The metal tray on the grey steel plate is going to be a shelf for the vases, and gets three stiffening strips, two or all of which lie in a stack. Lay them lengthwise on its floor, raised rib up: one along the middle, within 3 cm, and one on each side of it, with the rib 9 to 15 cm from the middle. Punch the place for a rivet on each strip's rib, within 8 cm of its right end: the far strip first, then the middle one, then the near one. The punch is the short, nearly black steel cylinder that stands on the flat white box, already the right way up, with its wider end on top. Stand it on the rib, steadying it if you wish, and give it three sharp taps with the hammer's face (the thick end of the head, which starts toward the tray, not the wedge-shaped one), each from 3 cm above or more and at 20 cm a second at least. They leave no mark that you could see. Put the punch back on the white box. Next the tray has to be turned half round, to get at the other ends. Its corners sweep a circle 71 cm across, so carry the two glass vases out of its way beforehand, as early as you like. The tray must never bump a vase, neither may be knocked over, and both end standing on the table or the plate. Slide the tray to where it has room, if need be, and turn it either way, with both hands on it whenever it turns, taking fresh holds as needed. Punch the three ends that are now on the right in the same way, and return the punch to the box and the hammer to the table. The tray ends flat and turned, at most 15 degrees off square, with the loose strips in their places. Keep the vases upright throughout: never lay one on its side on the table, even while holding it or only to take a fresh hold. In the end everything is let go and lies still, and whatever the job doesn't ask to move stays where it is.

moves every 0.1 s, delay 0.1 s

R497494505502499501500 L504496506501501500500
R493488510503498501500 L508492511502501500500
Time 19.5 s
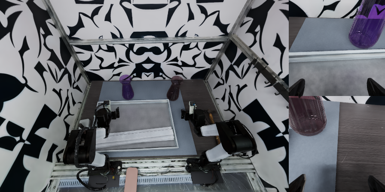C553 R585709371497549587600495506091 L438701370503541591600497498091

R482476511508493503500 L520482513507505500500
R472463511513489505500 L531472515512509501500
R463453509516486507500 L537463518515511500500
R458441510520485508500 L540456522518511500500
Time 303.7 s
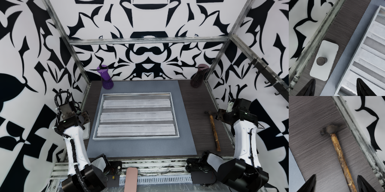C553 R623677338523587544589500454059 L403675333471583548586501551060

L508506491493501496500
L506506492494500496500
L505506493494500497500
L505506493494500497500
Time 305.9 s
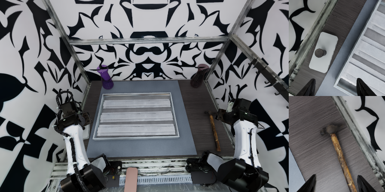C553 R623677338523587544589500454059 L405677330474587541586502550060

done
